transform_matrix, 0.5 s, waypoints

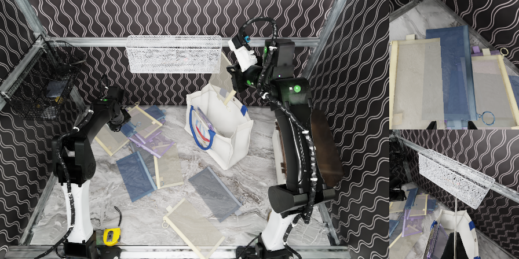R 442 -168 478, 80 50 -34, 57 -80 16, 2. L 540 291 105, 45 17 -88, 64 -74 18, 40. Camera -129 -55 885, 63 0 -78, 0 -100 0
right matrix: 0.191 0.572 0.798 0.442 0.322 -0.804 0.499 -0.168 0.927 0.161 -0.338 0.478; gripper: 0.002
left matrix: 0.624 0.642 0.445 0.540 0.647 -0.744 0.167 0.291 0.438 0.184 -0.880 0.105; gripper: 0.040

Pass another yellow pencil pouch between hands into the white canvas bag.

right matrix: 0.195 0.572 0.797 0.441 0.323 -0.804 0.499 -0.168 0.926 0.160 -0.341 0.478; gripper: 0.000
left matrix: 0.627 0.709 0.323 0.540 0.693 -0.697 0.185 0.307 0.357 0.108 -0.928 0.089
